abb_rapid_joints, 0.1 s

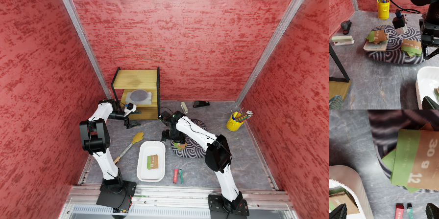R joints 49 126 116 -81 -2 50, 271 20 113, -3 1 -100, -1 -100 -1, 86. L joints 17 108 86 -76 69 99, 362 249 205, 22 -91 -36, -97 -23 -1, 87. Camera -118 13 883, 64 10 -76, 14 -99 -1
T_ROB_R: MoveAbsJ [48.8,125.7,116.2,-80.6,-2.0,49.8], vmax, fine, tool0;
T_ROB_R: g_MoveTo 86.2;
T_ROB_L: MoveAbsJ [17.4,108.1,86.4,-76.1,69.0,99.2], vmax, fine, tool0;
T_ROB_L: g_MoveTo 86.6;

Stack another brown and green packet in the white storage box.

T_ROB_R: MoveAbsJ [45.4,123.0,114.8,-80.9,-1.1,47.5], vmax, fine, tool0;
T_ROB_R: g_MoveTo 87.4;
T_ROB_L: g_MoveTo 87.2;
